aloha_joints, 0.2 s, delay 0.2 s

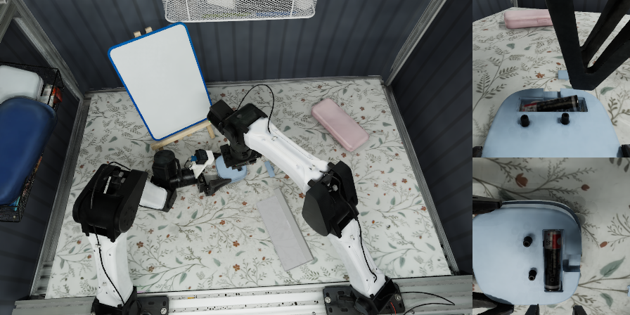R joints 38 137 129 -77 3 23, 382 -5 81, 9 2 -100, 27 -96 1, 21. L joints -16 128 48 59 57 18, 387 51 37, 28 -94 -18, -96 -28 1, 87. Camera 19 10 836, 45 0 -89, -5 -100 -2
[-0.271, 2.233, 0.836, 1.029, 0.994, 0.316, 0.99, 0.669, 2.400, 2.255, -1.338, 0.050, 0.400, 0.23]

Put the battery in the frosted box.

[-0.274, 2.232, 0.824, 1.024, 0.999, 0.323, 0.87, 0.666, 2.390, 2.219, -1.310, 0.041, 0.390, 0.22]
